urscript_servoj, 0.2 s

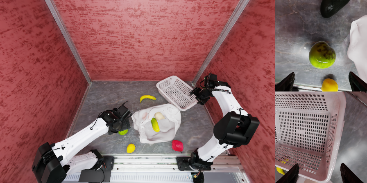R joints -14 102 93 -63 -6 39, 398 -384 172, 33 1 -94, -74 -61 -27, 68. L joints -39 71 53 -60 -6 -56, 191 169 113, 21 -4 -98, 27 -96 10, 91. Camera -51 57 799, 63 0 -77, 0 -100 1
servoj([-0.2446, 1.7802, 1.6303, -1.0925, -0.1039, 0.6888]) # right
rq_move(63) # right
servoj([-0.6849, 1.2462, 0.9196, -1.0444, -0.1013, -0.9701]) # left
rq_move(0) # left

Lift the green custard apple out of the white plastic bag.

servoj([-0.2716, 1.8893, 1.7674, -1.3185, -0.1660, 0.7136]) # right
rq_move(65) # right
servoj([-0.6852, 1.2459, 0.9291, -1.0655, -0.0992, -0.9776]) # left
